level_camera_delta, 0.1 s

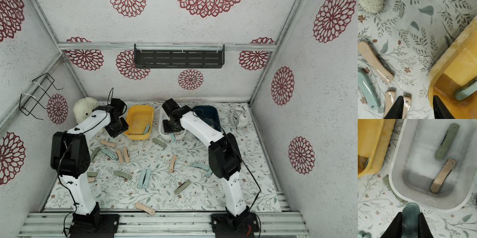R -39 747 544, -22 91 35, 95 13 27, 22. L -323 788 551, -11 96 25, 78 -7 62, 38. Camera 879, 1 77 64, 100 -1 0

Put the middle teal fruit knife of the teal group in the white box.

R488488538501506505478 L467495480501473506501
